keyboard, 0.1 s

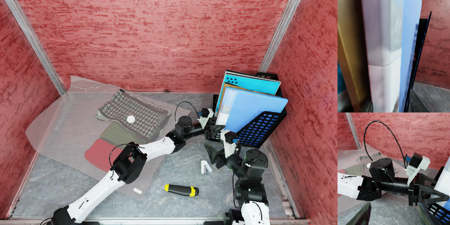R 178 659 397, -50 17 85, 87 1 50, 60. L 247 743 549, 97 -12 22, 21 -13 -97, 47. Camera 872, 0 77 64, 100 -1 0

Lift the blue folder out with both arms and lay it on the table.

R> x1 L> x1
